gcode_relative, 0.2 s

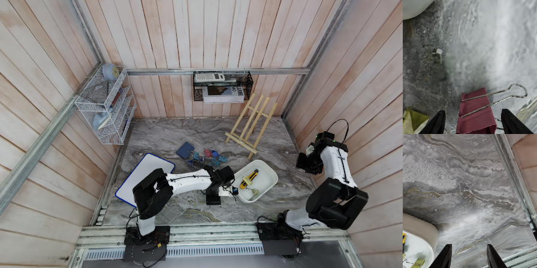R 248 -450 138, 14 -7 -99, -50 -86 0, 43. L 155 -9 36, -1 -12 -99, -100 5 0, 62. Camera -121 65 884, 63 -2 -78, -3 -100 0

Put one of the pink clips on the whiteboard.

T1 G91 G1 X0.0 Y0.0 Z0.0 A0.0 B0.0 C0.0 S42.6
T2 G91 G1 X0.5 Y-0.3 Z0.1 A0.0 B0.0 C0.0 S21.1
